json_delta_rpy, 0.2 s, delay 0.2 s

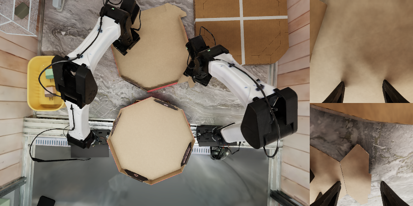R 268 -206 18, -7 -8 -99, -53 -84 11, 65. L 422 104 15, 1 1 -100, 71 -70 0, 58. Camera 139 -13 739, 2 0 -100, -3 -100 0

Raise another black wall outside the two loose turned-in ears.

{"right": {"position": {"x": 3.0, "y": 4.3, "z": 8.1}, "rotation": {"roll": 1.2, "pitch": -0.5, "yaw": -0.3}, "grip": 0.52}, "left": {"grip": 0.64}}
